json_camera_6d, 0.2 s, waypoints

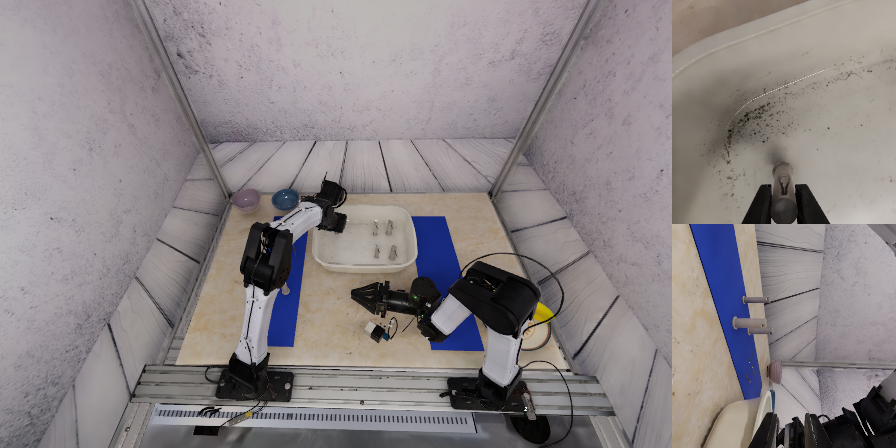R 57 200 797, -97 -12 19, -6 -67 -74, 14. L -1 7 1038, 22 22 95, 94 22 -27, 13. Camera 862, -4 -65 -76
{"right": {"position": [0.057, 0.200, 0.797], "rotation": [-0.214, 0.737, -0.641, -0.064, -0.665, -0.744], "gripper": 0.014}, "left": {"position": [-0.001, 0.007, 1.038], "rotation": [0.269, -0.950, 0.157, 0.937, 0.221, -0.269], "gripper": 0.013}}

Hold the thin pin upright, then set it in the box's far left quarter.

{"right": {"position": [0.057, 0.200, 0.797], "rotation": [-0.216, 0.737, -0.641, -0.064, -0.666, -0.743], "gripper": 0.014}, "left": {"position": [-0.001, -0.005, 1.041], "rotation": [0.238, -0.957, 0.163, 0.955, 0.201, -0.217], "gripper": 0.000}}
